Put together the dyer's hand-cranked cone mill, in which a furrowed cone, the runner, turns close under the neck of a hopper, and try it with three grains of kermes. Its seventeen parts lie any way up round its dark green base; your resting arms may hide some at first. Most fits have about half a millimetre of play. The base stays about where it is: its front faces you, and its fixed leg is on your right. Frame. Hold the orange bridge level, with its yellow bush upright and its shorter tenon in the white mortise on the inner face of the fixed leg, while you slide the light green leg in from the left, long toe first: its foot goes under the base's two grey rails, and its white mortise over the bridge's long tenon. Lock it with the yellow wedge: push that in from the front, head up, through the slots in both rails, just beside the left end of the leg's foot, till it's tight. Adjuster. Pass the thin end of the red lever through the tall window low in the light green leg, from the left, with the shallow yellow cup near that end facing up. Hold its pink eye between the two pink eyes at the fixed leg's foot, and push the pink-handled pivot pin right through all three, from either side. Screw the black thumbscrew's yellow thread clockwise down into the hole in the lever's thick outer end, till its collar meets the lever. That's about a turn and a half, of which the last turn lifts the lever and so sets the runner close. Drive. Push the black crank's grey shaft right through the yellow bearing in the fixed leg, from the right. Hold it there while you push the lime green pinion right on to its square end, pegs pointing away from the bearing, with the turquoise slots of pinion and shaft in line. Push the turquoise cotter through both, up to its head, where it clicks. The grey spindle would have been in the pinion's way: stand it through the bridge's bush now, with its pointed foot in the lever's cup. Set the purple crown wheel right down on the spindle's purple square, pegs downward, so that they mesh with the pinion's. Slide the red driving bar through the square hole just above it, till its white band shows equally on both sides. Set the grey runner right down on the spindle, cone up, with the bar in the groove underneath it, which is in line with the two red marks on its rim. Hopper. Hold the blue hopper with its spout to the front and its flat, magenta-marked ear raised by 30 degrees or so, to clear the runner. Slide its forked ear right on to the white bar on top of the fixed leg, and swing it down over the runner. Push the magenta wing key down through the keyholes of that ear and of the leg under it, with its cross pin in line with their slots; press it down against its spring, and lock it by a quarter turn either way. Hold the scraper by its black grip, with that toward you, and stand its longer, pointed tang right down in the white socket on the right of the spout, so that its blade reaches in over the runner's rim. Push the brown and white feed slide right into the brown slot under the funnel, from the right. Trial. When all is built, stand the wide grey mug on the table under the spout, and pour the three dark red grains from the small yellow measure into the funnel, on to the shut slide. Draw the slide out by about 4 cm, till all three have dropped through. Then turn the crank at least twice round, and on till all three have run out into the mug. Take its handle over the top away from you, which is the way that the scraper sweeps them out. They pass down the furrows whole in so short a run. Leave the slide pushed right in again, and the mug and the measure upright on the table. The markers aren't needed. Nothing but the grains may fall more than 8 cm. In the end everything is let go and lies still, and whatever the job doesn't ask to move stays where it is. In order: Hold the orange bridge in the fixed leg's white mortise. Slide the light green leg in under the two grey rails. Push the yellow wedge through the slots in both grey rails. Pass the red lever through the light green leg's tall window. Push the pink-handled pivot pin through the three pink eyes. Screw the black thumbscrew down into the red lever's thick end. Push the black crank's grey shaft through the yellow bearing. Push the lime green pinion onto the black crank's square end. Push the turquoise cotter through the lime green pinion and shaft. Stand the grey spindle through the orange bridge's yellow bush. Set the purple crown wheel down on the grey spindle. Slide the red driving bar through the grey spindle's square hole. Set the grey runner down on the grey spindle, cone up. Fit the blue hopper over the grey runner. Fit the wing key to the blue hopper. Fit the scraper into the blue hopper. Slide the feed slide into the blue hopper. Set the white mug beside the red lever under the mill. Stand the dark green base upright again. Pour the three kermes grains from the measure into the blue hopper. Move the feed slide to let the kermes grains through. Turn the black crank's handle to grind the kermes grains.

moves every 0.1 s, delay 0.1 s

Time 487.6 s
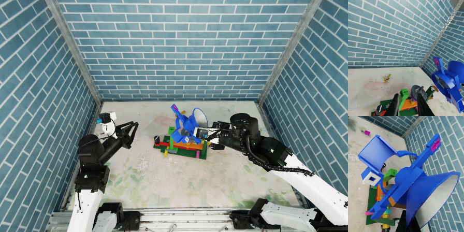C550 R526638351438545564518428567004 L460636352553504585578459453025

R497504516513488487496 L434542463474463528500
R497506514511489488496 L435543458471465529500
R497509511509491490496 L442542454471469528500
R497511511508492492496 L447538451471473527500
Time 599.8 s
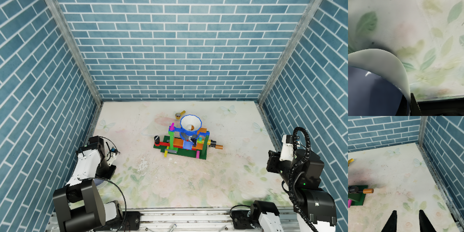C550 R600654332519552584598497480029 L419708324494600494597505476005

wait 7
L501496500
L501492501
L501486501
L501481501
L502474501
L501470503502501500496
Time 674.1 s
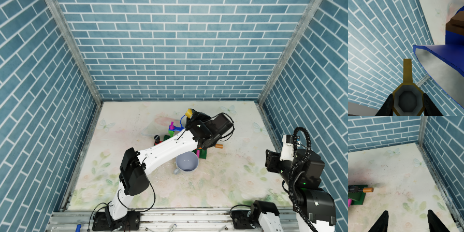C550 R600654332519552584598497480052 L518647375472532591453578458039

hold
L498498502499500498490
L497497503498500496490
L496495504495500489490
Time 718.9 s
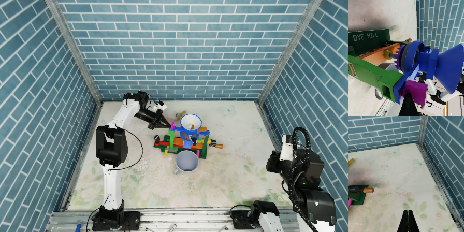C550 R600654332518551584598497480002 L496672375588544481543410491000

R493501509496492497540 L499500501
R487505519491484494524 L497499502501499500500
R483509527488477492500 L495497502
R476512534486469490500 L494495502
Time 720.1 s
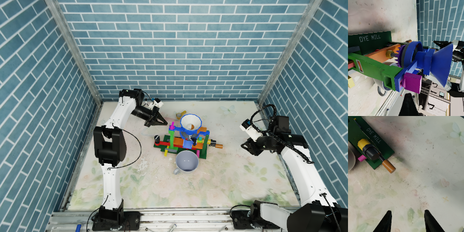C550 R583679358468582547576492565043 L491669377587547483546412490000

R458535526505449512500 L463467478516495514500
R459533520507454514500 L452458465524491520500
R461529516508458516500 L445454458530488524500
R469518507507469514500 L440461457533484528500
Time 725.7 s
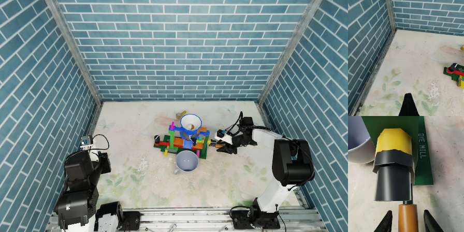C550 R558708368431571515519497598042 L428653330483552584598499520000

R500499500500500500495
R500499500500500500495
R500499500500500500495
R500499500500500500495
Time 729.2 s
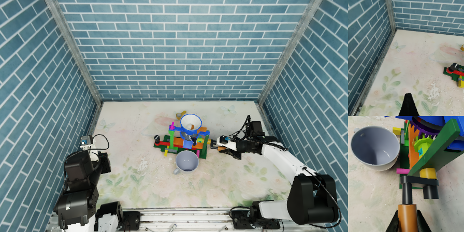C550 R556692356433569529519478596022 L428653330483552584598499520000

R505479524510500498500
R505482527509500498500
R505488529507499499500
R505491531506499500500
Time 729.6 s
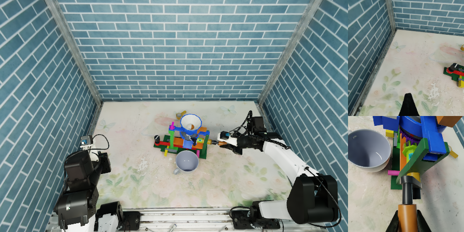C550 R557686361435568534519471594022 L428653330483552584598499520000

R506496532505499500500
R505501531503499500500
R505506529501499501500
R504510528500499501500
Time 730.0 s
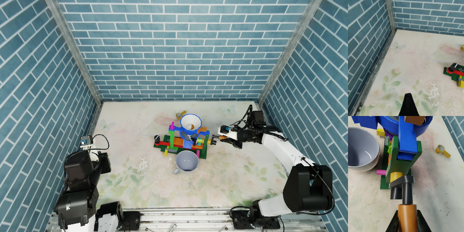C550 R559685369436568535519470594022 L428653330483552584598499520000

R503514524499498502500
R502517521498498502500
R501521516496498503500
R500523512495498503500
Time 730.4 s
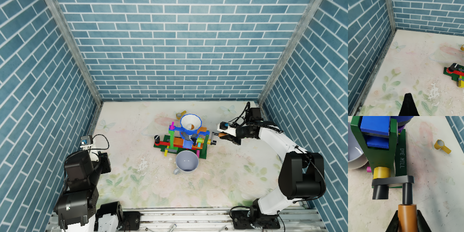C550 R560689375436569533519473594022 L428653330483552584598499520000

R499524506494498504500
R498525502493498504500
R497525496491498505500
R495526491490498505500
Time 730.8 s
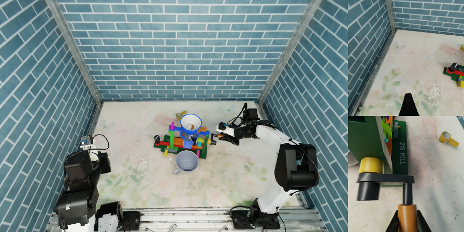C550 R561697377436571528520480596022 L428653330483552584598499520000

R494525486490498506500
R492524481490498506500
R491523476489498506500
R490521471488498506500
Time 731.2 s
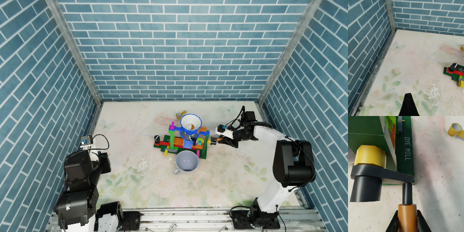C550 R560703375435572524519486597022 L428653330483552584598499520000

R490518467487498506500
R491514464488499506500
R491507464490499505500
R492499467494500504500
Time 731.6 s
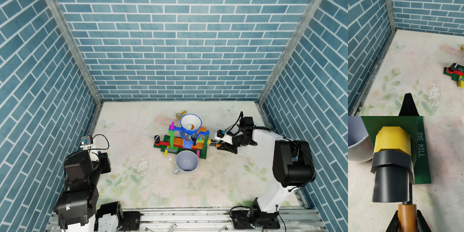C550 R559708367432571516519496598022 L428653330483552584598499520000

R494492473498500502500
R494489476500500501500
R494486480503500501500
R495483483505500500500
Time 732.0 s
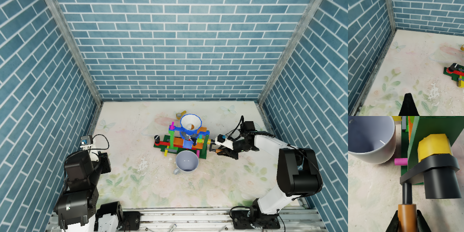C550 R557705359431571515519497598022 L428653330483552584598499520000

R496481488507500499500
R497480492509500499500
R498480497510500498500
R499480501511500498500
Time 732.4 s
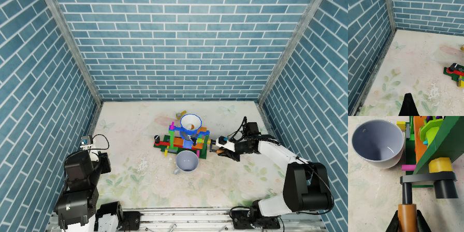C550 R556698355432570521519489598022 L428653330483552584598499520000

R500481506511500497500
R500481509511500498500
R502481513510500498500
R504478518510500498500
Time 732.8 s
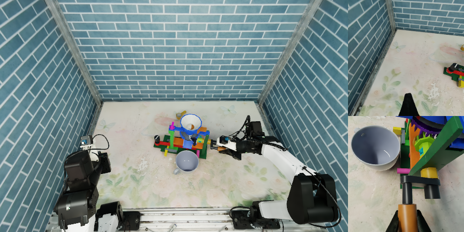C550 R556692356433569529519478596022 L428653330483552584598499520000

R505478524510500498500
R505479527510500498500
R505486529508499498500
R505490530506499499500
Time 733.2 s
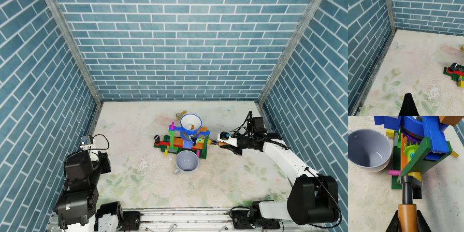C550 R557686361435568534519472594022 L428653330483552584598499520000

R505494533505499500500
R506499532504499500500
R505505530502499501500
R505508528501499501500
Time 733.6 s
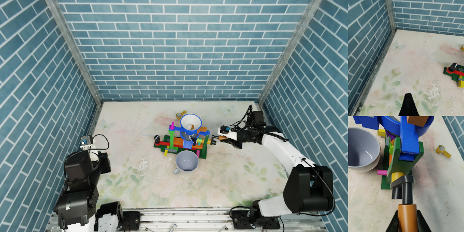C550 R559685368436568535519470594022 L428653330483552584598499520000

R504512525499498502500
R503516522498498502500
R501519518497498503500
R500521513496498503500
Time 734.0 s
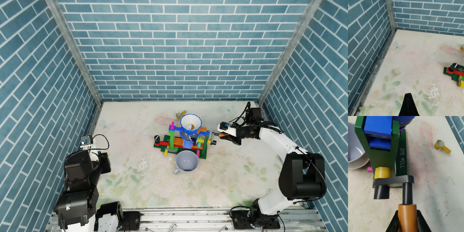C550 R560689374436569533519473594022 L428653330483552584598499520000

R499524508494498504500
R498526504492498504500
R497526498491498505500
R496525493491498505500
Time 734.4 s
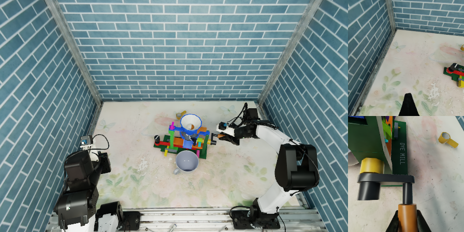C550 R561697377436571528519480596022 L428653330483552584598499520000

R494523488491498506500
R493523484491498506500
R493520485492498506500
R492517482491498506500
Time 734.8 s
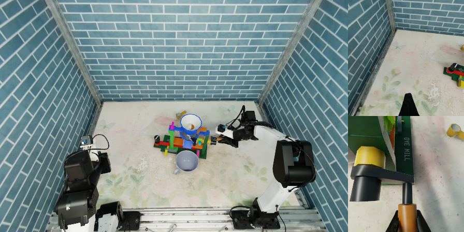C550 R560702375435572524519486597021 L428653330483552584598499520000

R492515481491498506500
R492514480491498505500
R493513481491499505500
R493511481491499505500
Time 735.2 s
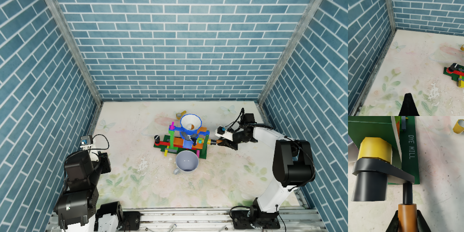C550 R560705373434572522519488597021 L428653330483552584598499520000

R494510480491499505500
R493509479492499505500
R494507481492499504500
R494504484494499504500
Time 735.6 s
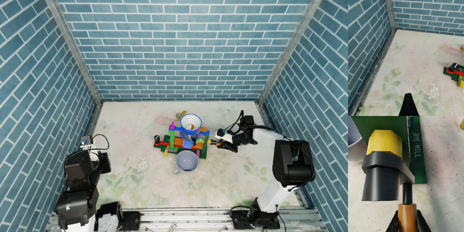C550 R559707370433572518519494598021 L428653330483552584598499520000

R496501488496499503500
R496501490497500503500
R496500491498500502500
R497500493
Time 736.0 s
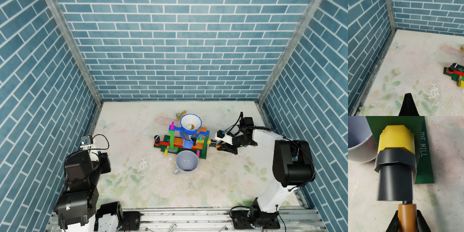C550 R559708367432571516519497598021 L428653330483552584598499520000

R497500495
R497500496
R497500496
R497500497
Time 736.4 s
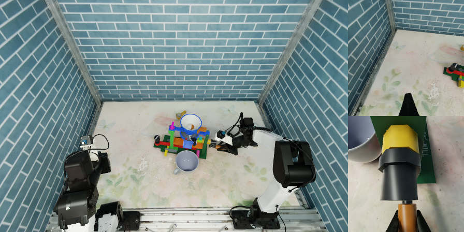C550 R559708367432571515520498598021 L428653330483552584598499520000

R498500498
R498499499
hold
hold
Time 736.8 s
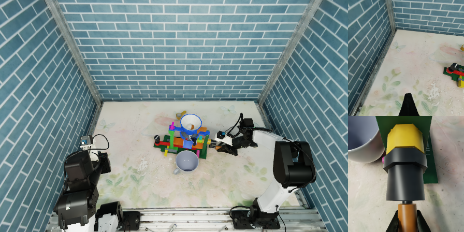C550 R558708366431571515520499598021 L428653330483552584598499520000

hold
hold
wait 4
R499499498
R498499495
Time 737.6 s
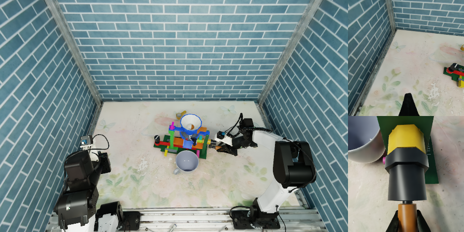C550 R558708365431571514519499598021 L428653330483552584598499520000

R497498490500500501500
R497497487
R497493484
R497491482
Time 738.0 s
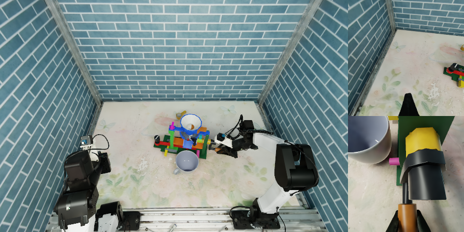C550 R557707362431571514519499598021 L428653330483552584598499520000

R497487483503500499500
R497485484505500499500
R498482488507500498500
R499481492508500497500
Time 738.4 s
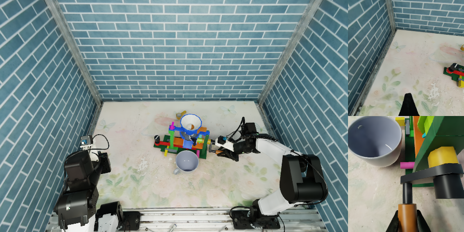C550 R556702356430569518519494598021 L428653330483552584598499520000

R500481498509500496500
R501481501510500496500
R502481505510500496500
R503481508510501496500
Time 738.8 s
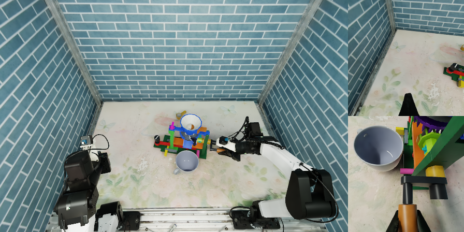C550 R556694355431568526519482597021 L428653330483552584598499520000

R505482513509501495500
R506481517508501495500
R507480522508501496500
R508480527508501496500
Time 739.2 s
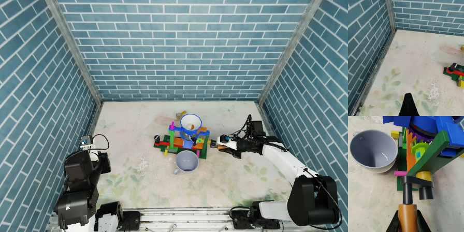C550 R556689358432566531519475595021 L428653330483552584598499520000

R509486530507501496500
R509491532506501496500
R509496534505500497500
R510501535503500497500
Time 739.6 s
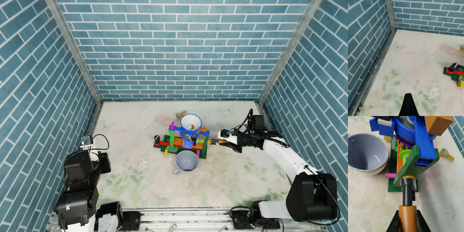C550 R557684363433566534519470594021 L428653330483552584598499520000

R509507534
R509511532500500498500
R508517527498500498500
R508520524496500499500
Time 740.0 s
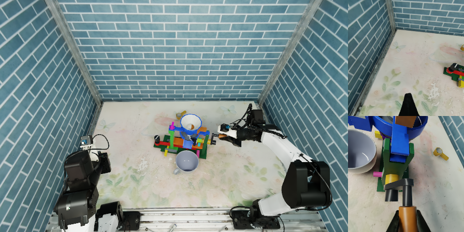C550 R558685371433566535518470593021 L428653330483552584598499520000

R507524519494500499500
R506527515493500500500
R505529509492500500500
R504530504491500501500
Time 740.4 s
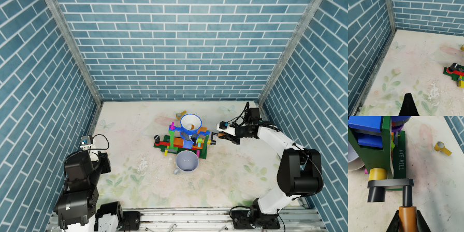C550 R559690376433567532519474595021 L428653330483552584598499520000

R502530498489499501500
R501530494488499502500
R499529488488499502500
R498527483488499502500
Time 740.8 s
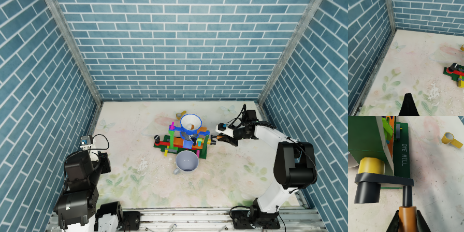C550 R559699377433569526519482597021 L428653330483552584598499520000

R498522485490499502500
R499520483490499502500
R499518481489499502500
R498517480490499502500
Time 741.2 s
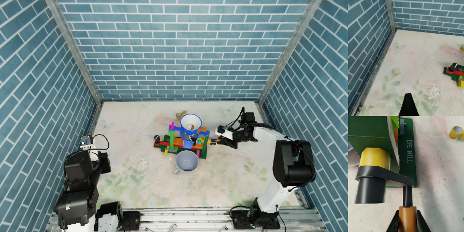C550 R559703374432570523519487597021 L428653330483552584598499520000

R498515482490499502500
R498513482490500502500
R498510483491500502500
R498510483492500501500
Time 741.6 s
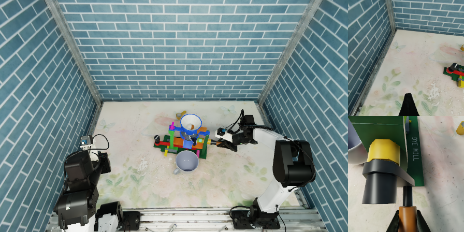C550 R559705371431570520519491598021 L428653330483552584598499520000

R499508486493500501500
R500505490495500500500
R500503491496500499500
R501503492497500499500
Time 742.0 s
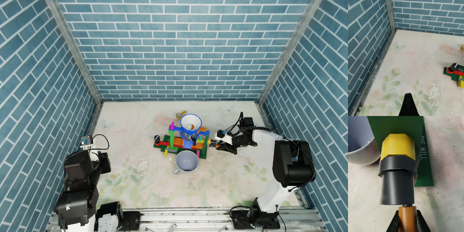C550 R558707368430569516519496598021 L428653330483552584598499520000

R501503494
R502503496
R502503497
R502502497
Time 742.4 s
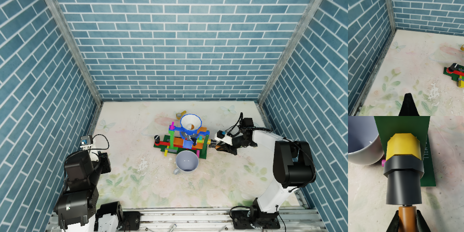C550 R558707367430569516519497598021 L428653330483552584598499520000

R502503497
R502502497
R502502498
R502502498
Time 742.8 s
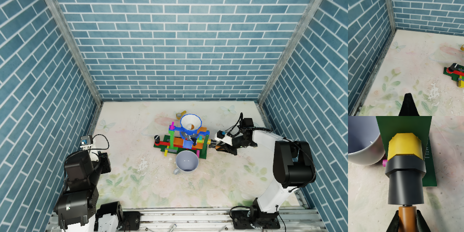C550 R557707366430569515519498598021 L428653330483552584598499520000

R502502499
R502502500
R502502500
R502502500
R502502500
R502502500
R501502500
R501502500
R501502500
R502502500
R501502500
R501502500
R501502500
R501502500
R501502500
R501502500
R501502500
R501501497
R500501495
R499500489499500499500
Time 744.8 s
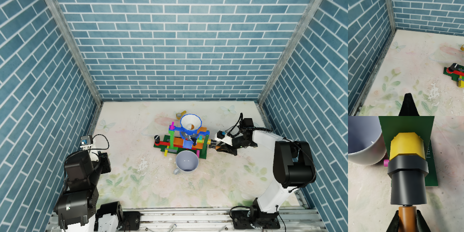C550 R557707365430570515518498598021 L428653330483552584598499520000

R498499485
R497496481
R497493478499501500500
R497488479501501500500
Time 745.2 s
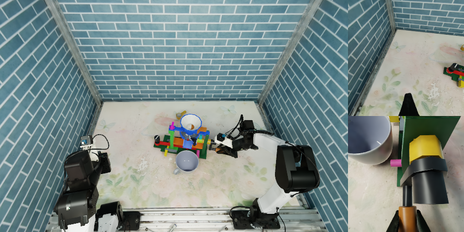C550 R557706361430570515518497598021 L428653330483552584598499520000

R497485480503501499500
R497481485505501499500
R498479488506501499500
R499477493507501499500
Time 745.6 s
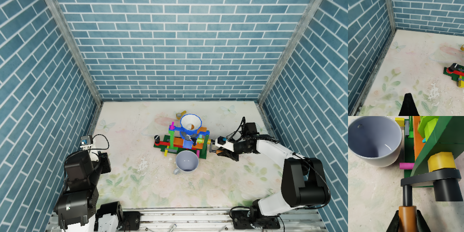C550 R556701356432570520518489598021 L428653330483552584598499520000

R499476497508501499500
R500475502509500499500
R500474507509500500500
R502474513509500500500
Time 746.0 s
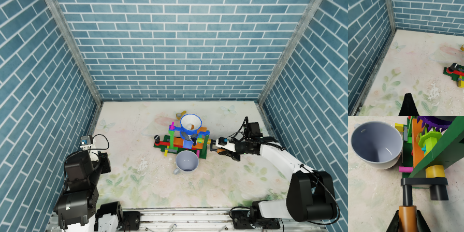C550 R556694355434570527518480596021 L428653330483552584598499520000

R503471518510500500500
R504470525511500500500
R505469531513500500500
R507472537513501500500
